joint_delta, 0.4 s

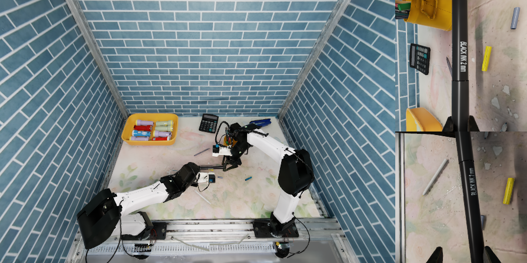R joints 25 107 88 -75 -32 -60, 262 -83 129, -29 47 -84, 94 -3 -34, 39. L joints -52 73 35 0 -17 58, 256 51 118, 69 -42 -59, -65 1 -76, 15. Camera -126 64 883, 64 -1 -77, -2 -100 0

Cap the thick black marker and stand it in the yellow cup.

R464496539418499412501 L499500510515528502485
